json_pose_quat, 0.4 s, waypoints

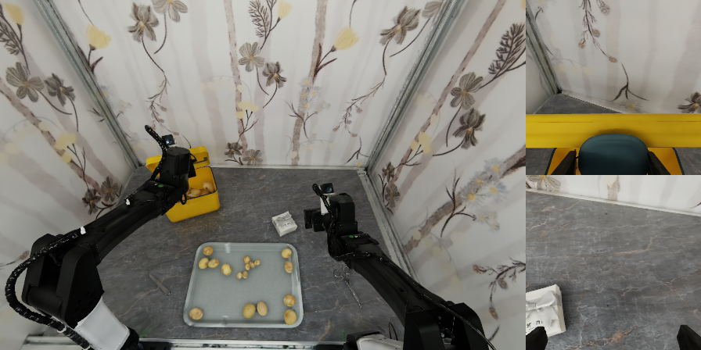R 394 -250 157, 82 6 -57, 13 -99 7, 95. L 516 249 266, 88 34 -33, 35 -94 -1, 50. Camera -44 -50 803, 68 0 -73, 1 -100 1
{"right": {"position": [0.394, -0.250, 0.157], "rotation": [0.001, 0.884, 0.071, 0.463], "gripper": 0.095}, "left": {"position": [0.516, 0.249, 0.266], "rotation": [0.109, -0.801, -0.143, -0.571], "gripper": 0.050}}

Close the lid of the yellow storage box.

{"right": {"position": [0.389, -0.210, 0.137], "rotation": [0.003, 0.957, 0.142, 0.253]}, "left": {"position": [0.467, 0.231, 0.207], "rotation": [0.117, -0.785, -0.142, -0.592], "gripper": 0.047}}
